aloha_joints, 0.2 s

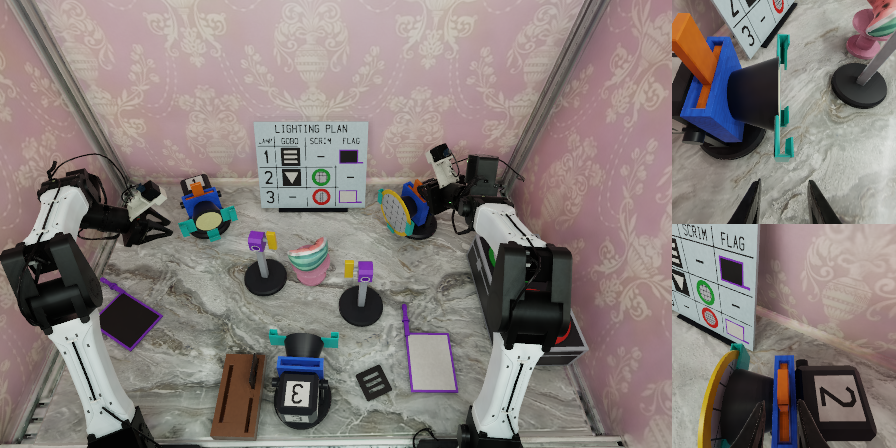R joints -5 115 87 -7 -30 -17, 560 -272 175, 74 43 -52, 49 -87 -3, 22. L joints 22 133 118 -71 50 85, 478 354 127, 32 -70 -64, -91 -43 1, 32. Camera -127 -39 879, 63 -1 -77, -1 -100 1
[0.385, 2.323, 2.061, -1.241, 0.878, 1.480, 0.34, -0.095, 2.004, 1.525, -0.122, -0.529, -0.295, 0.24]

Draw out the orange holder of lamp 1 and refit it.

[0.385, 2.323, 2.061, -1.241, 0.878, 1.480, 0.35, -0.095, 2.010, 1.531, -0.105, -0.536, -0.293, 0.24]
